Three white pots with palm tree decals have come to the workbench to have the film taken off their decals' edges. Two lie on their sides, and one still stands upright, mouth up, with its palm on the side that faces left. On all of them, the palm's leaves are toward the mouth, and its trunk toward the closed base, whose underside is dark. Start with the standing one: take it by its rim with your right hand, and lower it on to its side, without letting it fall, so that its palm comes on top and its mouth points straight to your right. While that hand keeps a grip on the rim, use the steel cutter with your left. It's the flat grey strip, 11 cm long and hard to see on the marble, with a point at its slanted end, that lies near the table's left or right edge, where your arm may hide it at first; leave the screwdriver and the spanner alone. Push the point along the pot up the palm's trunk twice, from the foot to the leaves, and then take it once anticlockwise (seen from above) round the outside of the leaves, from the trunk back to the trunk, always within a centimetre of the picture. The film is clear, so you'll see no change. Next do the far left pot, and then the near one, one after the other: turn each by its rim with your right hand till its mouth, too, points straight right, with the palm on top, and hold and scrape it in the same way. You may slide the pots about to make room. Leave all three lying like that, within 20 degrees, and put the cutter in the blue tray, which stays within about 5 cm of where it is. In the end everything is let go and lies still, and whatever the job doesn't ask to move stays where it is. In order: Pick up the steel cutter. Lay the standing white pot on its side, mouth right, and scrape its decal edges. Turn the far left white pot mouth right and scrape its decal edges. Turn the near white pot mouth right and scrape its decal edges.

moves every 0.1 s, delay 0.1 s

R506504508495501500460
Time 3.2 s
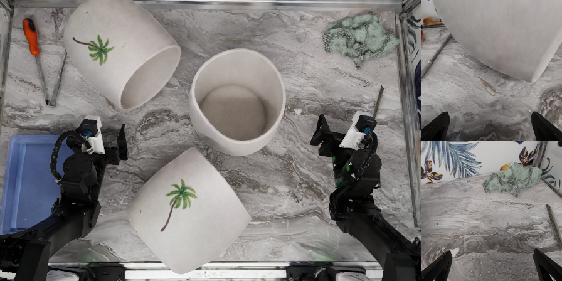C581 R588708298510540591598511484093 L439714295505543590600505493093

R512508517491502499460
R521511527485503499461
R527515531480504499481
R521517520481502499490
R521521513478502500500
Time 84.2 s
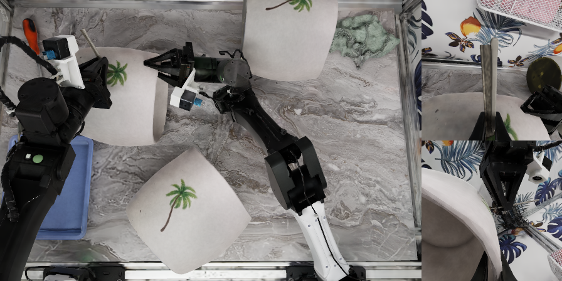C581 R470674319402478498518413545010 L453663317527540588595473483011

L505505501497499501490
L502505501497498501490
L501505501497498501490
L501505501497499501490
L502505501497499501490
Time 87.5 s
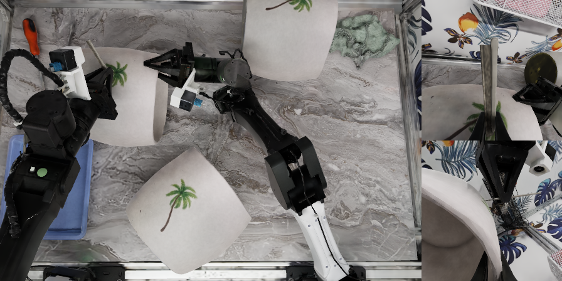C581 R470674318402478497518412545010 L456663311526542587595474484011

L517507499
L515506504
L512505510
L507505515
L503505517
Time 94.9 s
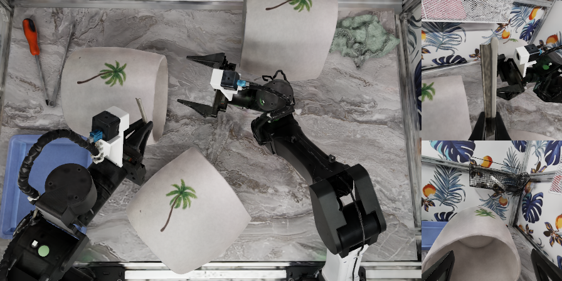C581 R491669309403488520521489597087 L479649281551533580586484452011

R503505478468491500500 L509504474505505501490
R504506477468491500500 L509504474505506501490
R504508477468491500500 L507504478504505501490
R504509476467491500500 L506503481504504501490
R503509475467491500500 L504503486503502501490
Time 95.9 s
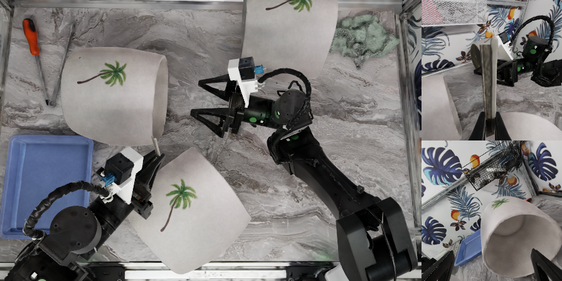C581 R498667298402498520516555582087 L484649267559528575580490441011

R504509473469492501500 L500505498
R505509473469492501500 L499505498
R504510472468493501500 L499504499
R504510472468493501500
R504511471468493501500
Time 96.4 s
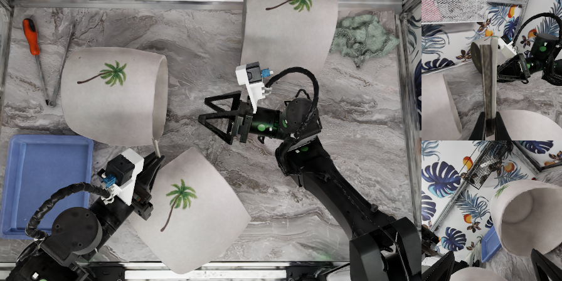C581 R502668291402503520514582555087 L484651267559529575580490441011

R505511471468493501500
R505512471468493501500
R505511471468493502500
R504512470468494502500
R504512470468494502500
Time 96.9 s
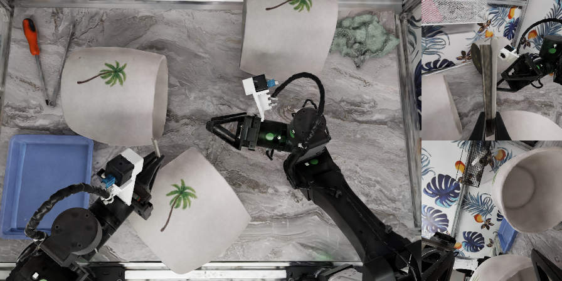C581 R506670284402508518512597523087 L484650267559528576580490441011

R505512470469494502500
R505511470469494502500
R505511471470494502500
R503511473473494502500
R502510475476494502500
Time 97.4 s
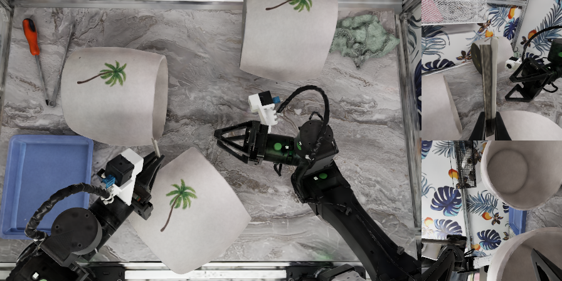C581 R509672277402511517510599491087 L484650267559528576580490441011

R499509480482494501500
R499508481485494501500
R499508482486494502500
R500508480486494502500
R500508480485494502500
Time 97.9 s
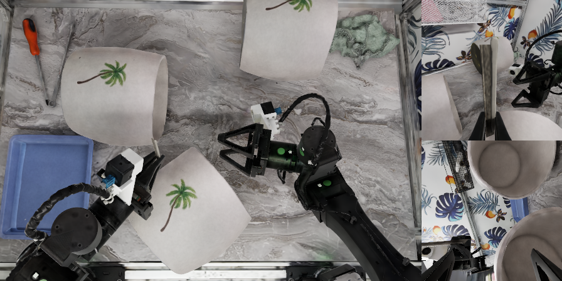C581 R510673274402513517509596475087 L484650267559528576580490441011

R500506481486494502500
R498505483490493502500
R497505486493493501500
R497505487495493501500
R497505487496493501500
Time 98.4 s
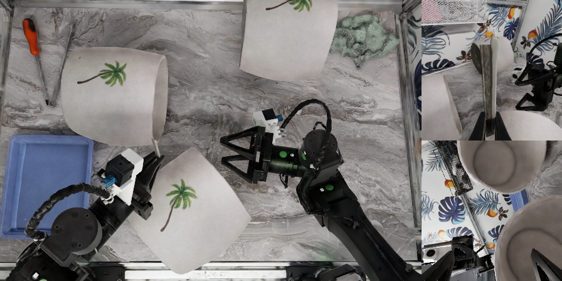C581 R511674272402514516508594466087 L484650267559528576580490441011

R496503488496493502500
R496503488497493502500
R497503490498494502500
R497502493499495501500
R498501496500497501500
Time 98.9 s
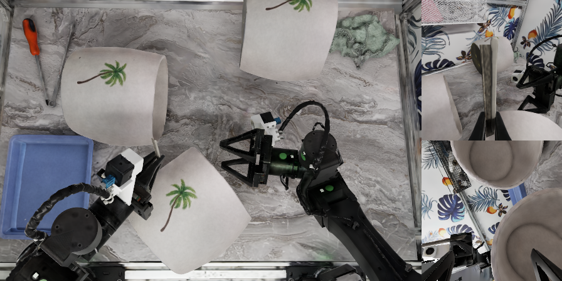C581 R511675269402513512508593463087 L484650267559528576580490441011

R498501499
R499502501
R499503502
R499503501
R500502501
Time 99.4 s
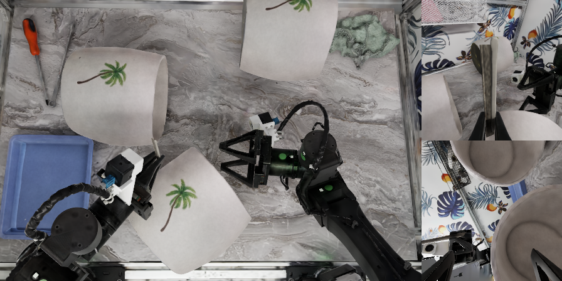C581 R511675269401513510508593463087 L484650267559528576580490441011

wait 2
R496500498
R491498496500499500500
R483499493500496500500
R480499493500496500500
R483499497500497500500
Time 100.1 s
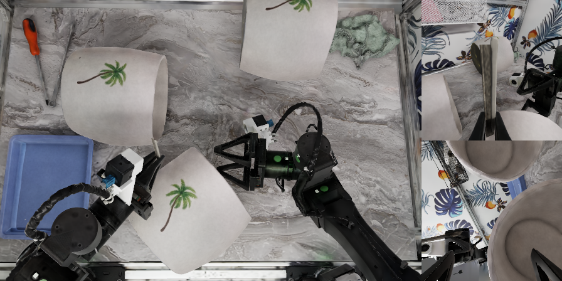C581 R507675266401513506510592463087 L484650267559528576580490441011

R485495500502498500500
R487492502503499500500
R487491502503499501500
R488492502503499501500
R490493503502499501500
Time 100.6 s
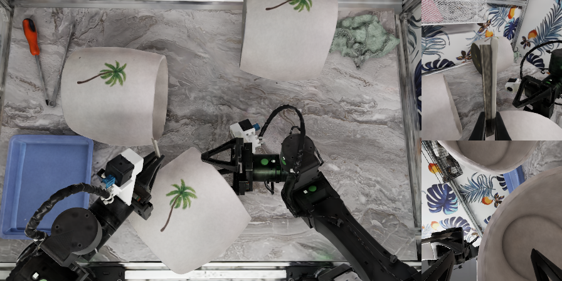C581 R502677263401513500513592462087 L484650267559528576580490441011

R490492504503499501500
R490491504503499501500
R490491503503499501500
R492491504503500501460
R495491505503501501460
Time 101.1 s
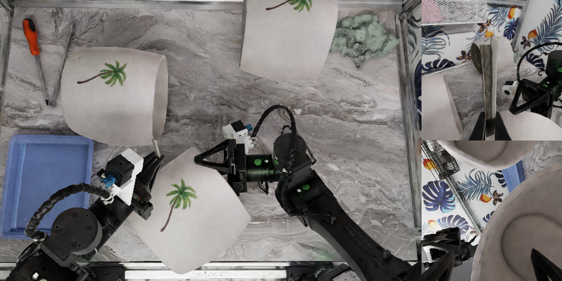C581 R499677262401514497514591462078 L484650267559528576580490441011

R497491506503501501460
R497491506503501501473
R497491506503501501483
R498493505
R498496504
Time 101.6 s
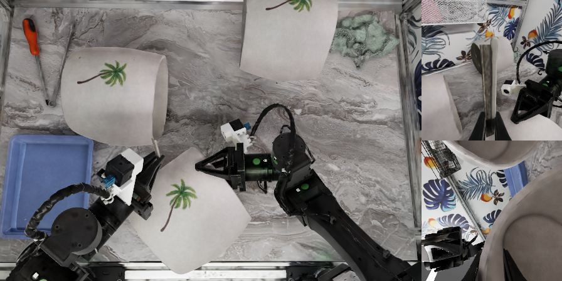C581 R498676262401513497513592464023 L484650267559528576580490441011

R499498503
hold
R500501500500501499477
R500501500500500499477
R500500500500500500489
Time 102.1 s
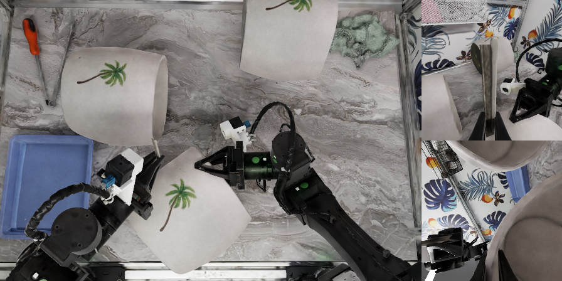C581 R498675263401513498513593465012 L484650267559528576580490441011

R501500499499500500489
R501500499499500500489
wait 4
R498493493 L500498500
R495485486 L500496500
R498476485500502500490 L500495500
R502466484500503502490 L500493500
R515461492501506504490 L502491500
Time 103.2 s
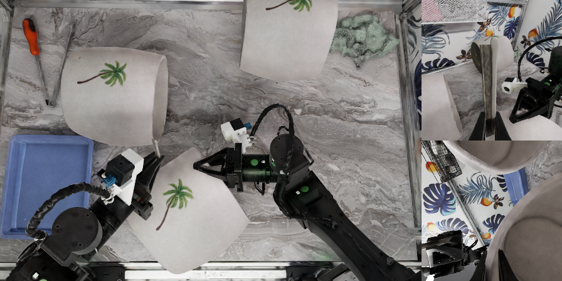C581 R497675263401516502515592465012 L484651267559529575580490441011

R526455499502509507490 L503489499
R535454506505513509490 L505488498501501499490
R540453513508517511490 L506488498
R530452511510514512490 L505489499501501499490
R529451514514515513490 L507491499501502499490
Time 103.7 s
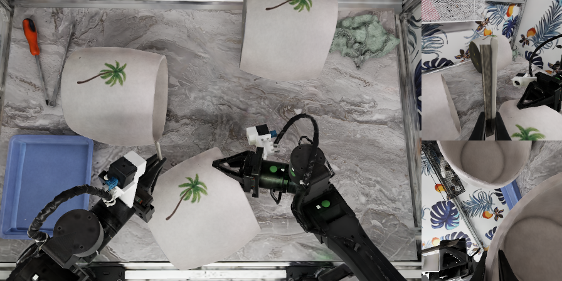C581 R509675265405522520512590458012 L485650265560529575579490440011

R530450517516518513490 L509492498500503499490
R535449522519522513490 L513493496500504499490
R537448527522525512490 L515493495500505499490
R533447529524525511490 L515494494500505499490
R530446530526525509490 L515494494500505498490
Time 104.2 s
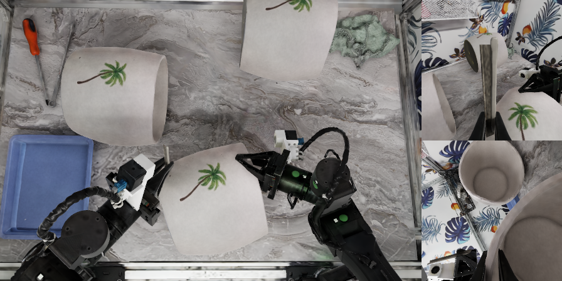C581 R521676269411521541500589455012 L489652263563531571577490437011

R525448528526522508490 L516495494501505498490
R522449527527520507490 L516496494501505498490
R518456524527517506490 L516497495500505498490
R516463522527515506490 L515499496500505498490
R518470521526514505490 L513500497500504498490
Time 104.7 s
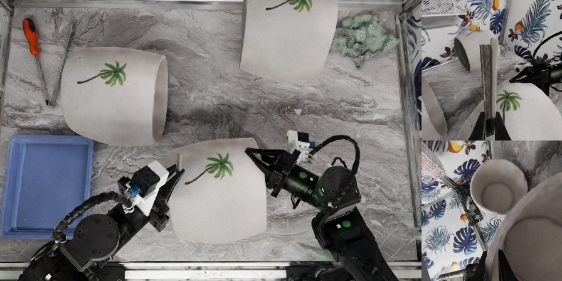C581 R524676272416518552493590457012 L493653261567533567573491432011

R519475522525512504490 L512499497501504497490
R519479522523512502490 L510500498501503497490
R518479521521511501490 L508500499500503498490
R518481519520511500490 L507499499500502498490
R519484518519510499490 L506498500
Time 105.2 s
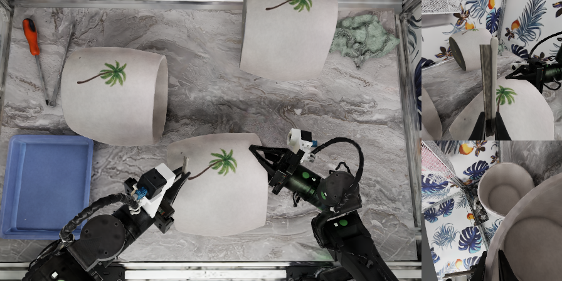C581 R526676274417511554488592462012 L495654260568532566571490430011

R520486518519510498490 L506498500
R520488518518511498490 L506499500
R521489518518511497490 L506500500
R521491518517511496490 L506501500
R520491518517512496490 L505500501
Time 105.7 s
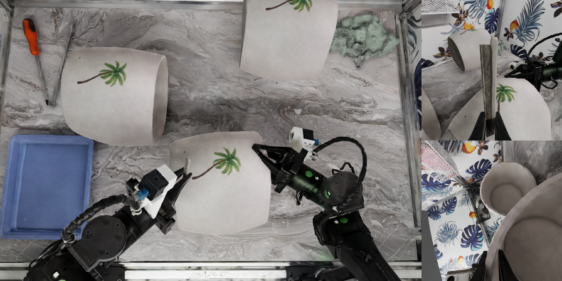C581 R528676274416508554486592464012 L496655259569532565571490430011

R519491518516512496490 L504499501
R518491517516512495490 L504499501
R517491518515512495490 L504499501
R517491517515513495490 L504499501
R517491517515513495490 L502499501
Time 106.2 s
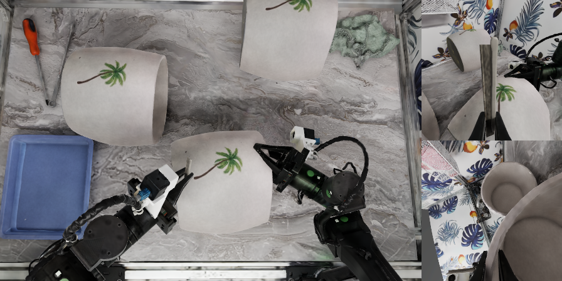C581 R528676274416507553485592465012 L497655259569531565570490429011

R516491517515512495490
R515491516514512495490
R513491515513511495490
R510492513511510495490
R507494510508508496490
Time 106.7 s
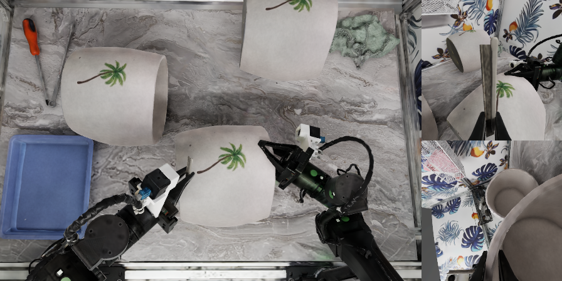C581 R531675276419504558485595472012 L497654260570531565570490430011

R505497507505505498490
R503499504502503499490
hold
hold
R498501499
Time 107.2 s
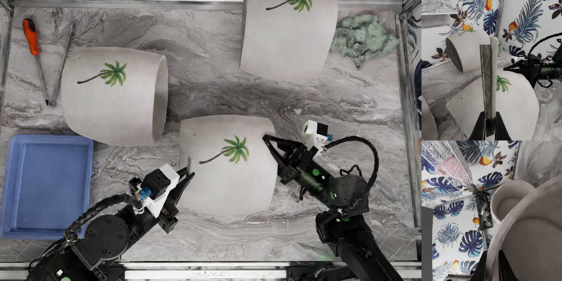C581 R533674279423502563487597480012 L497654259570531565570489429011

R498501499
R498501499
R498501499
R498501499
R498500499
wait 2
R499500499 L506504507
R500501500500500500490 L512509516
L517512523
L519511526
L511509520503500498490
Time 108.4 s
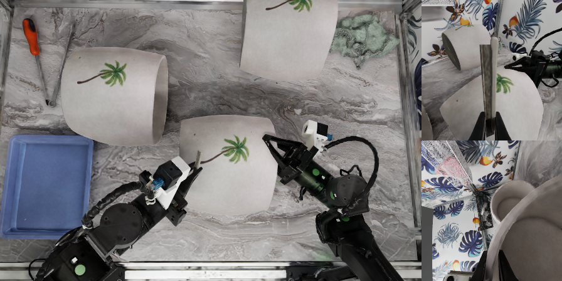C581 R533674279423502563487597480012 L501660263570534563570489429011

L506507513504501496490
L502505507504501496490
L501507505504500498490
L502505504
L503504504
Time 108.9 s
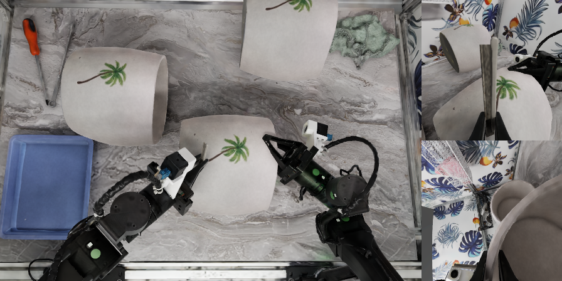C581 R533674279423502563487597480012 L504663267571530563569488429011

L507504504
L511504503
L515503505
L518503506
L519504508498499502490
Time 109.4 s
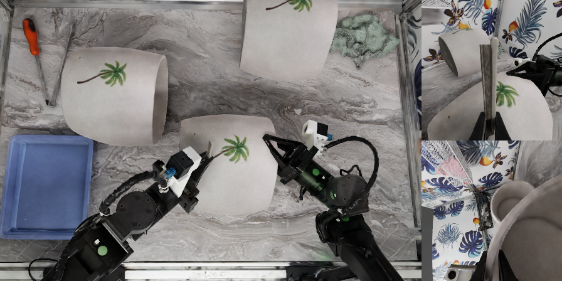C581 R533674279423502564486597480012 L508662268572528564569489428011

L517504510498499502490
L517504511498499502490
L517505511498499502490
L518506510498499502490
L518506509498499502490
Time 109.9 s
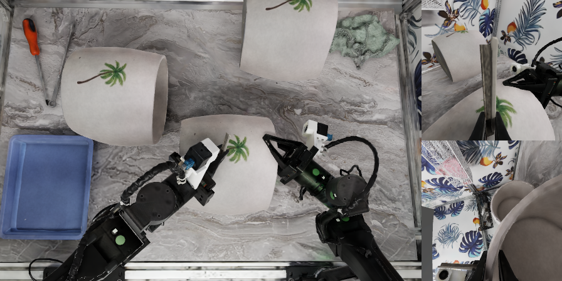C581 R533674279423502564486597480012 L515662272572528563568489428011

L519506508499498502490
L520506507499498502490
L514497506499498502490
L507488506498499502490
L488485499498499502490
